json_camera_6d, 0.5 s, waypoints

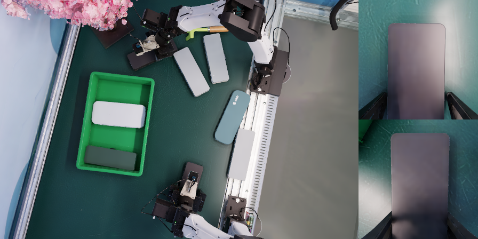R -98 -270 1206, -37 28 89, -42 -90 11, 68. L 33 262 1152, 13 -30 94, 96 28 -4, 86. Camera 1191, 0 -11 -99
{"right": {"position": [-0.098, -0.270, 1.206], "rotation": [-0.828, 0.336, -0.448, -0.423, -0.899, 0.108], "gripper": 0.068}, "left": {"position": [0.033, 0.262, 1.152], "rotation": [0.256, -0.909, -0.328, 0.958, 0.284, -0.039], "gripper": 0.086}}

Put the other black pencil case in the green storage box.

{"right": {"position": [-0.121, -0.249, 1.123], "rotation": [-0.875, 0.218, -0.432, -0.291, -0.950, 0.110], "gripper": 0.057}, "left": {"position": [0.033, 0.262, 1.151], "rotation": [0.256, -0.909, -0.328, 0.958, 0.284, -0.039], "gripper": 0.086}}
